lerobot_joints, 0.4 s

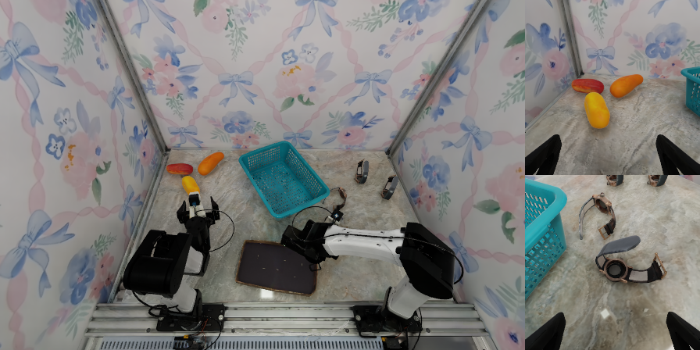R joints 59 98 59 -55 51 99, 250 -139 92, 63 -45 -63, -59 -81 -3, 93. L joints -6 90 9 74 -19 0, 352 325 127, 97 23 -11, 23 -97 -3, 93. Camera -125 106 871, 63 -2 -77, 0 -100 2
{"right_j1.pos": 59.2, "right_j2.pos": 98.4, "right_j3.pos": 58.8, "right_j4.pos": -55.4, "right_j5.pos": 51.0, "right_j6.pos": 98.6, "right_grip.pos": 100, "left_j1.pos": -5.9, "left_j2.pos": 89.6, "left_j3.pos": 8.7, "left_j4.pos": 74.0, "left_j5.pos": -19.3, "left_j6.pos": 0.2, "left_grip.pos": 100}

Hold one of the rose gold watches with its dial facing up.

{"right_j1.pos": 58.9, "right_j2.pos": 106.6, "right_j3.pos": 59.1, "right_j4.pos": -53.8, "right_j5.pos": 53.5, "right_j6.pos": 104.1, "right_grip.pos": 100, "left_j1.pos": -5.9, "left_j2.pos": 89.6, "left_j3.pos": 8.7, "left_j4.pos": 74.0, "left_j5.pos": -19.3, "left_j6.pos": 0.2, "left_grip.pos": 100}
